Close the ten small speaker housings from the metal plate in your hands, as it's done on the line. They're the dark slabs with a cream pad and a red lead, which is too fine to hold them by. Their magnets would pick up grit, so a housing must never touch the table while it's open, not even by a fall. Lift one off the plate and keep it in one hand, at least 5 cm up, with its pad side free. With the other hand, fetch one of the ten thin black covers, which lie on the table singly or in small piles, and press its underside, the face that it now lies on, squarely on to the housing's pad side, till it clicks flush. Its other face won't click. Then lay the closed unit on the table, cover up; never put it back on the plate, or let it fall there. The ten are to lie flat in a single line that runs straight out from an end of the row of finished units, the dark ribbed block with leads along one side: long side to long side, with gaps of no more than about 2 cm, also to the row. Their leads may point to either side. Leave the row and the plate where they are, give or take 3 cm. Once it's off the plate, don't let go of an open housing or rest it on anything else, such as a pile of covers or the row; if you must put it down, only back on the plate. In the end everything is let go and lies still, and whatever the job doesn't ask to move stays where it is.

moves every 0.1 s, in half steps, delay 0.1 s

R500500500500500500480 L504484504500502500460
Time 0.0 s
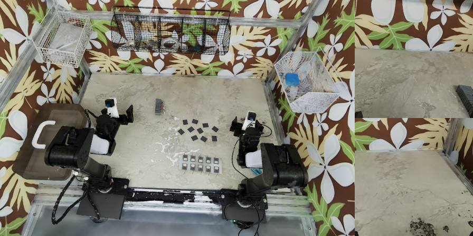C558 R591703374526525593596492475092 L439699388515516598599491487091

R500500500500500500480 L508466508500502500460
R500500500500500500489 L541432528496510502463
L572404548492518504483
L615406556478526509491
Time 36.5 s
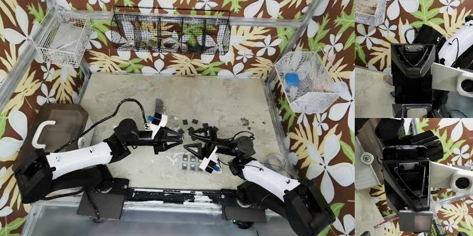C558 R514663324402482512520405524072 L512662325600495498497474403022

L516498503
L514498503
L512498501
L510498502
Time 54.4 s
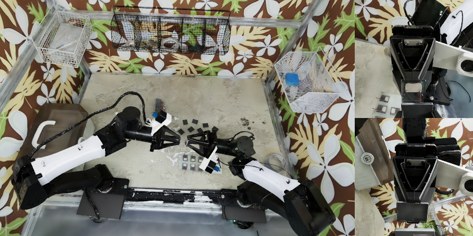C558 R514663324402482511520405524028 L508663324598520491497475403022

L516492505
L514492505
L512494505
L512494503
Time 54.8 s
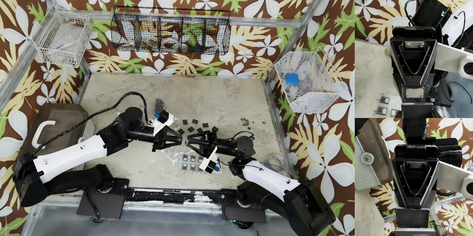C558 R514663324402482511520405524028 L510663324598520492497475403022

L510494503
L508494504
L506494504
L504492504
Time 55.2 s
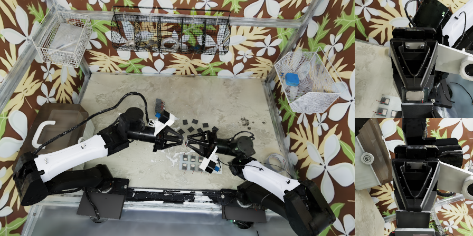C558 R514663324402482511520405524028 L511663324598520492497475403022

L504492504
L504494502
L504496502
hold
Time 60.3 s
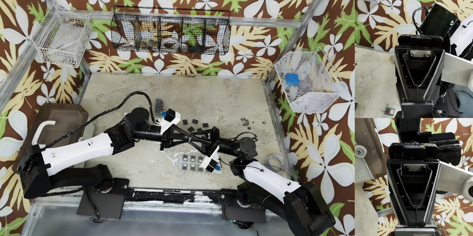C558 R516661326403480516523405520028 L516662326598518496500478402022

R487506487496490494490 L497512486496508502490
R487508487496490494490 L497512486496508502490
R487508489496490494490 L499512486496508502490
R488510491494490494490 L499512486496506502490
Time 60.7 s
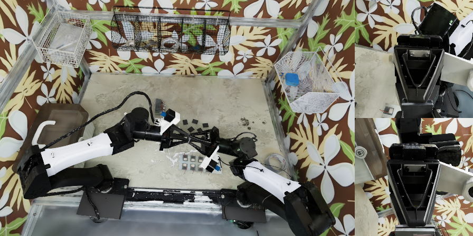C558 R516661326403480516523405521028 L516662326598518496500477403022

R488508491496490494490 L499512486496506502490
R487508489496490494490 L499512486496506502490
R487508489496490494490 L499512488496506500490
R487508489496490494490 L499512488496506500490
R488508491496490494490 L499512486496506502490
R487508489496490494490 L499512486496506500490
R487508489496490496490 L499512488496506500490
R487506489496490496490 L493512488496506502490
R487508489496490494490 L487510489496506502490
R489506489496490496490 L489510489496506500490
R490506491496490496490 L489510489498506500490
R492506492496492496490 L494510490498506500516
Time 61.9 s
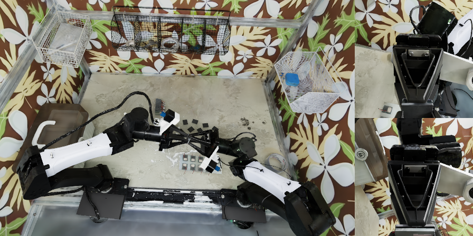C558 R516661325403480515523405521028 L515662325598518494499477403022

R494506492498494496490 L494510492498504500516
R496504492498494496490 L496510492498504500512
R504494508 L496510492
R509484512506508504490 L496512492
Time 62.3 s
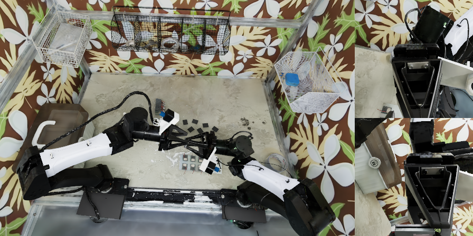C558 R513665323401485508516405528028 L515662325598518494498477403036

R509482512506508506490 L496512494
R506484510506508506490 L484506499
R505488512504508504490 L474498503
R504492510502506504490 L460492506
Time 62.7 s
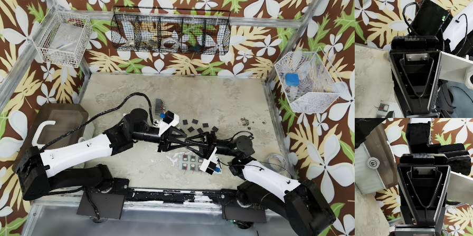C558 R514664323402484508517405526028 L514663324598518492496476403036

R502492508502506504490 L452496508
R502496504 L454504506498502506500
L462510500498504508500
L478516497498504508500
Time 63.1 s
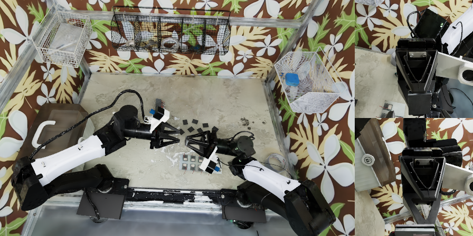C558 R514663324402482510520405524028 L507660326599515494497477403036

R500504500 L490516495498504506500
R498506498 L496514496498502506500
R498506498 L496514498
R500506500 L496512500
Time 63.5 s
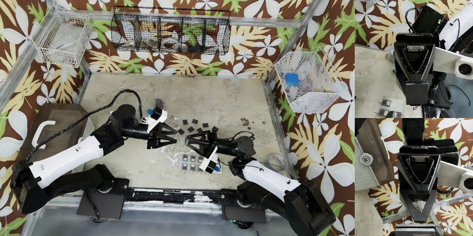C558 R514662324402482511520405523028 L506660326598516492496476403036

R500506500 L496510500
R500506500 L498508502
R500504498 L498506502
R500504498
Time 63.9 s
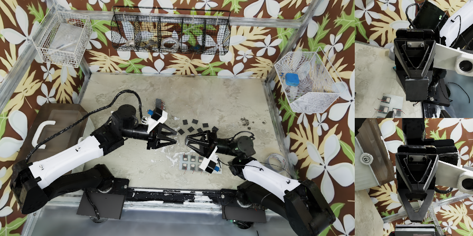C558 R514662324402482511520405523028 L505661326598518492496475403036

R500504498
R500504498
R500504500
R500504498
R500504498 L510500498
L520500495
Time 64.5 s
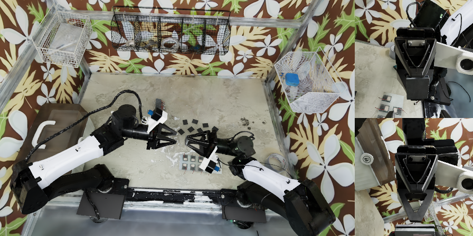C558 R514663324402482511520405524028 L505662326598519492497475403036

L528502495
L532502498
L530500505
L528496507502496496500
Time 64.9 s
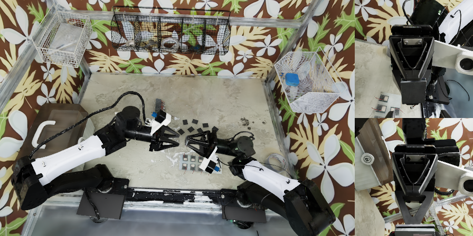C558 R514663324402482511520405524028 L508663324597520490495475403036

L526492507502496496500
L526490505500496496500
L524488505500496496500
L522486505500496494500
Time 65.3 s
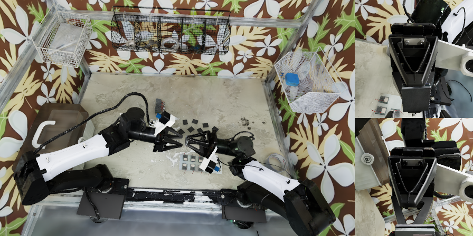C558 R514663324402482511520405524028 L511665324597521490495475403036

L520484507502494494500
L520482505502494494500
L518482505502496494500
L516484507500496494500
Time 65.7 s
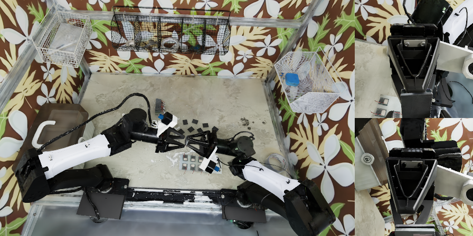C558 R514663324402482511520405524028 L513665324597521490496476403036

L512482507500496494500
L510482505500496494500
L510482505500496494500
L510482503
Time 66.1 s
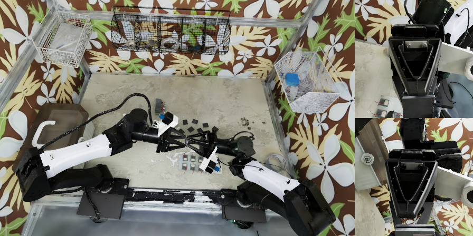C558 R514663324402482511520405524028 L513665324597520491496476403036

L508484504
L506488504
L504488504
L502492502
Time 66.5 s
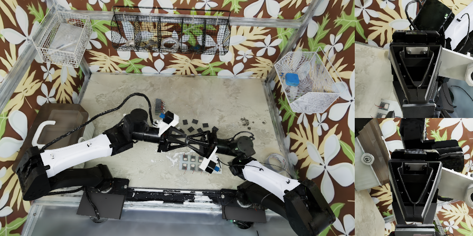C558 R514663324402482511520405524028 L514664325598519492497475403036

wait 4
L500502498
L500504496
L500504496
L500506496
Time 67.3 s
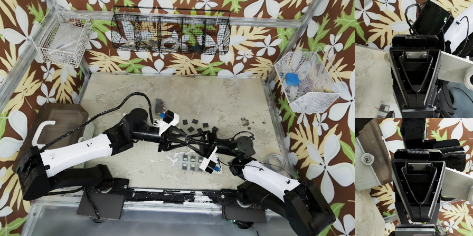C558 R514663324402482511520405524028 L515663324598518492497476403036

L500506496
L500506496
L500506498
L498506500
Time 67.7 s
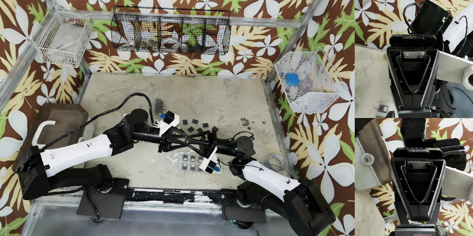C558 R514663324402482511520405524028 L515663324598518492497476403036

L498506500
L498506500
L498506500
L498508500
L498508500
L498508498
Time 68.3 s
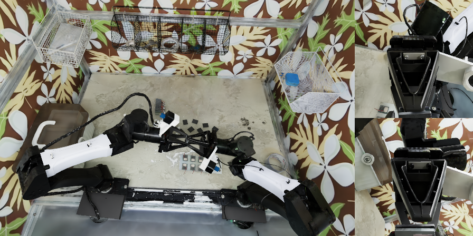C558 R514663324402482511520405524028 L515663324598518492497476403036

L498508500
L498504500
hold
hold
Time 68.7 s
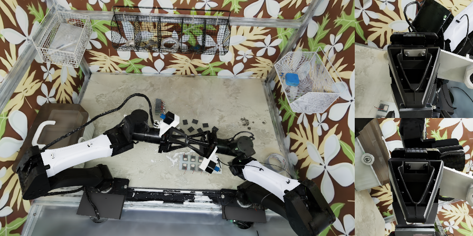C558 R514663324402482511520405524028 L515664324598518492497476403036

hold
L498500500502500500473
L498500498500502500473
L500500498500502500486
L500500496500502500488
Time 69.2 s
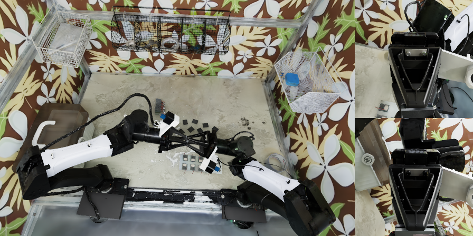C558 R514663324402482511520405524028 L515664324598518493497476403022

L500498496500502500488
L500498498500502500488
hold
hold
L500498496
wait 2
R500500502500500500522
R500500502500500500522
R500498502500500500516
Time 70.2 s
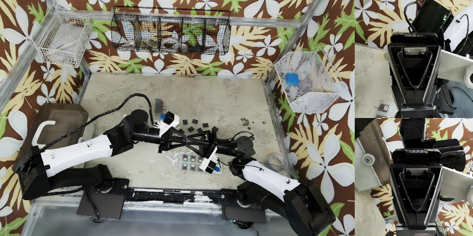C558 R514663324402483511520405525034 L515664324598518493497476403022

hold
L500502506
L500502506
L486498507
L470494507
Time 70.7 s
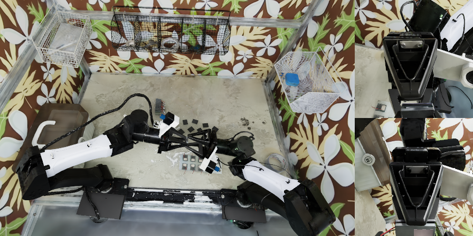C558 R514663324402483511520405525049 L515664323598518491495475403022

L447492523504494504490
L434494533506492510490
L448514581513480529490
L468526620520472547490
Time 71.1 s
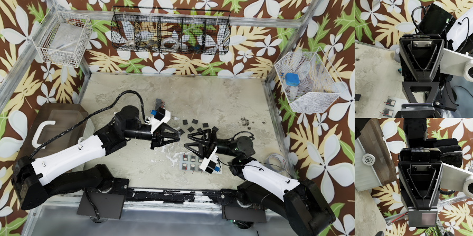C558 R514663324402483511519405525049 L507661329598520498502477403022

L481548649525472565490
L478576661526470577490
L462608658524476589490
L447620651523484595490
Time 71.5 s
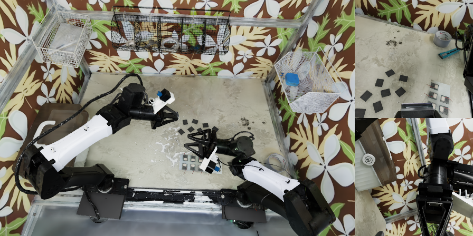C558 R514663324402483511519405525049 L505664353588544516522492403022

L433630640519494601490
L420636630515502603490
L407646613509514606490
L399652599503522606490
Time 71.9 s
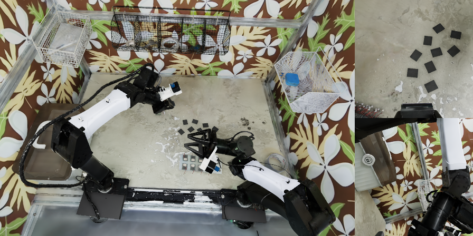C558 R514663324402483510519405525049 L498680377559576525526512404022

L398654577495528598490
L401654561490530591490
L419634530485524569490
L440614511484518549490
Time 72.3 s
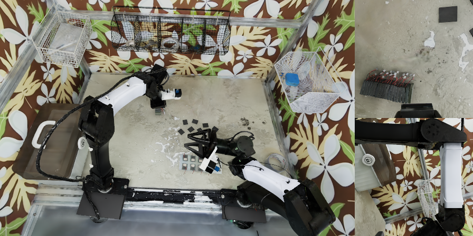C558 R514663324402483510519405524049 L487702391523595519508518402022

L460582496486512531490
L474558493489506521490
L480540493491504514490
L482530493493502512490
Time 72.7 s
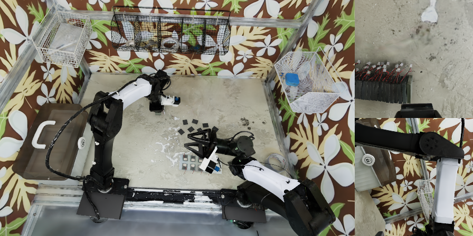C558 R514663324402483510519405524049 L483712392511598514499514401022

L484526493493500510490
L484524493492500508490
L486526491492500508490
L486524491492500508490
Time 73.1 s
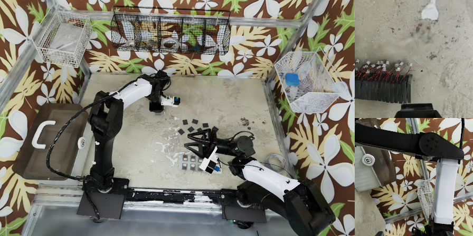C558 R514663324402483510519405525049 L482713392510599514499514401022

L486522493492500508490
L488516493494500506490
L492508494
L496500496
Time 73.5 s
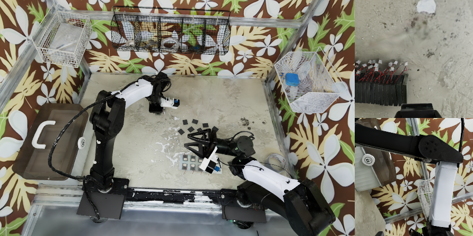C558 R514663324402483510519405525049 L481716392507599511498512401022

hold
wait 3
L498516502496500502490
L496532506490500504490
L494550504486500507490
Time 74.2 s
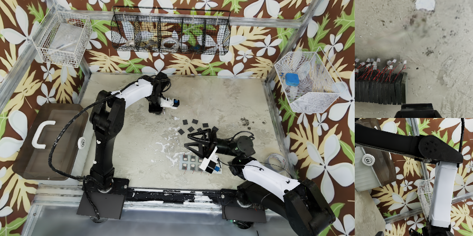C558 R514663324402483510519405525049 L480716391506599510498510401022

L494560504484500507490
L496548500488500505490
L500534500492500504490
L504520502
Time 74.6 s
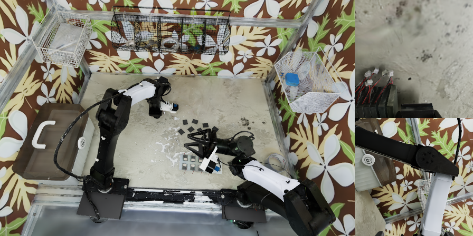C558 R514663324402483510519405525049 L478726391500600501498501400022

L504516504496500500490
L506514504
L506514504
L506510504498500500490
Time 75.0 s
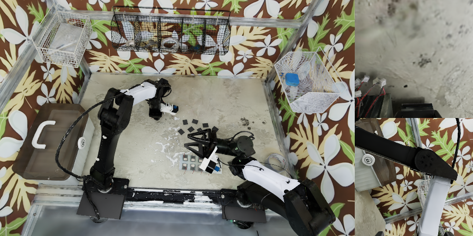C558 R514663324402483510519405525049 L478729390499600499498499400022

L506506506
L506506506
L506502506
L506500508
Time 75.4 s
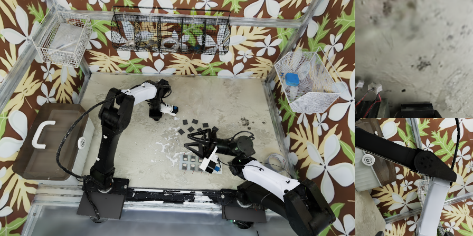C558 R514663324402483510519405525049 L478730390498600498498498400022

L506500508
L506498508
L506500506
L504500502
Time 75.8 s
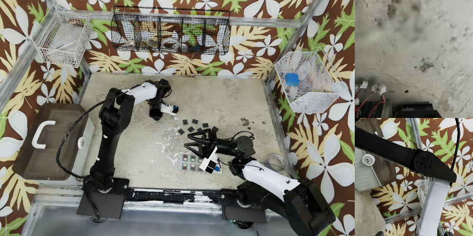C558 R514663324402483510519405525049 L478730390499600499498498400022

hold
hold
L502500500500500500514
L502500500500500498506
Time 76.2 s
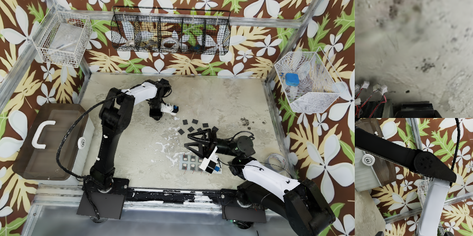C558 R514663324402483510519405525049 L478730390499600498498498400023

hold
L502502506
hold
hold
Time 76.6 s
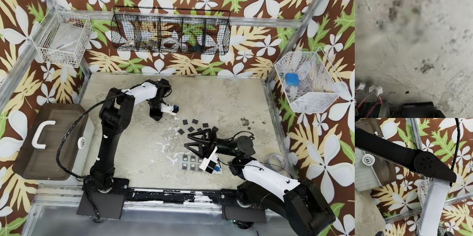C558 R514663324402483510519405525049 L478730390499600498498498400028

hold
R489500483500492500500 L502486504504500498500
R476500467500486500500 L504470508508500496500
R452500424500466500500 L517424511512500493518
R432498385500450500500 L529380515518502491518
R429498351502440500500 L570348497519504489510
R436496337504438502500 L603332469517504489500
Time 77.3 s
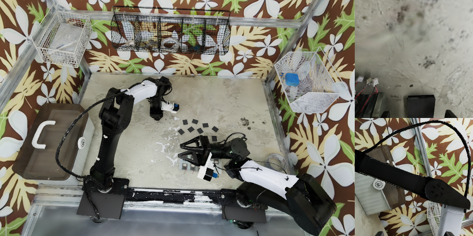C558 R506663310402484490513405530049 L480724392501600500498500400045

R454496332504440504500 L628358422511506489500
R466498332504442504500 L631396387502504494500
R483494351504452506500 L616432368496502498500
R494490370504460508500 L612448368496498496500
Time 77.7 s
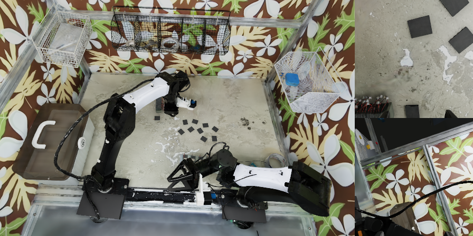C558 R499664281413485453499406533049 L503706383508599508489509401045

R500488414504474508500 L606462367498496494500
R501490442504484508500 L603476363498494494500
R501490474502494508500 L597490357498494494500
R499494486502500508500 L595498357500494492500
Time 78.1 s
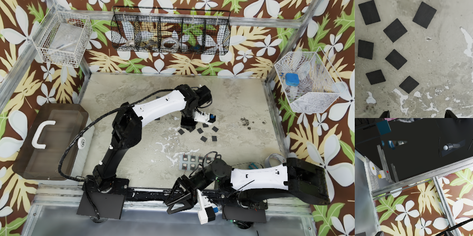C558 R499664266423485439493405532049 L523703361511599506484508402045

R498494496502502508500 L585522364500494492500
R500494496502502506500 L576542372500494494500
R500494496502502506500 L546570416498492500500
R500494496502502506500 L524586455498490506500
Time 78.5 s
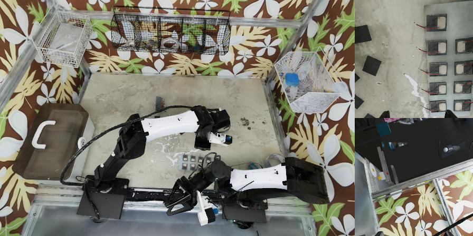C558 R499664265423484438494405532049 L538706337515599504480507402045

R502494496502502506500 L505576488498488508500
R502496498 L496556506500488508500
L496528506502492504500
L496510506502494502500
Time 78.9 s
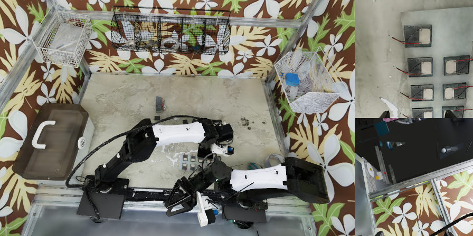C558 R498663265423483439496405531049 L539717332510599502481504402045

L494504506502494502500
L492504504502494504500
L492504504502494504500
L492504504502496504500
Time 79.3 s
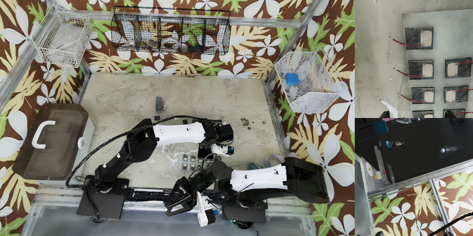C558 R498663265423483439497405531049 L540718333511599503482504402045

L492504504
L494502502
L494502502
L494502500
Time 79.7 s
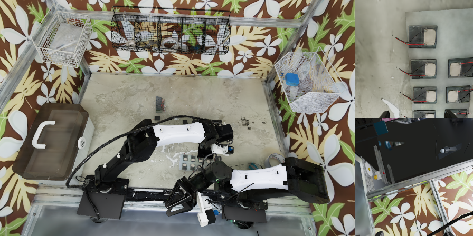C558 R499663265423482439497405531049 L540718333510599504483505402045

L496502500
hold
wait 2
L494514496498498502493
L488526493496496506493
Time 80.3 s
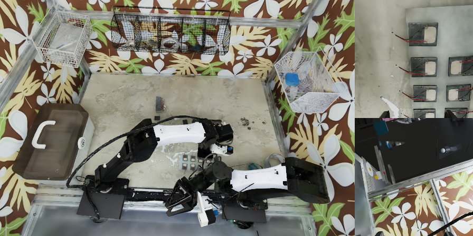C558 R499663265423483439497405531049 L539718333509600504484505401045

L484544493497496510500
L486552493497496512500
L492548494497498510500
L496538496498498506500
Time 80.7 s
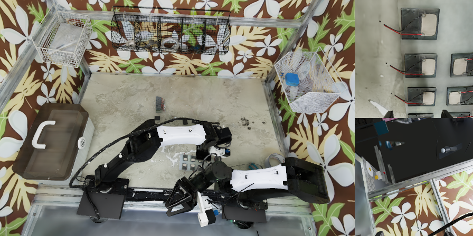C558 R499663265423483439497405531049 L536723332504600502485502401039

L500518498
L504504498
L506500500
L506498500
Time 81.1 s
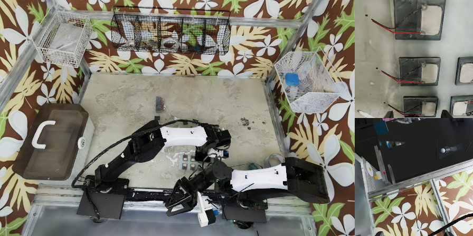C558 R499663265423483439497405531049 L535728332500600501486501401039

L504498498
L504498498
L504498498
L504496500
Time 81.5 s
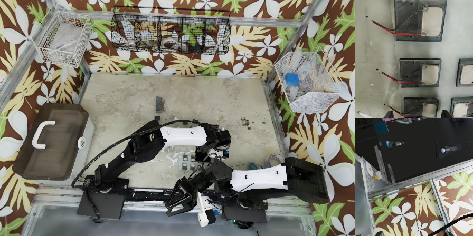C558 R499663265423483439497405531049 L535728332500600501486501401039

L504496500
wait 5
L500502500500500502500
L498508500
L498510500498500502500
L496514498
L496516498498500504500
L496520498
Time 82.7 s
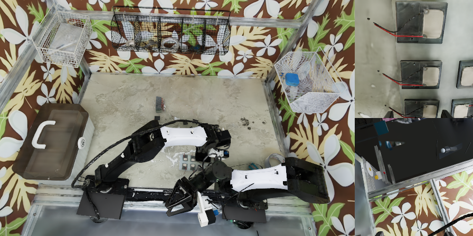C558 R499663265423483439497405531049 L535728332501600501486501401039

L496522498
L496522498
L496520498
L496518498
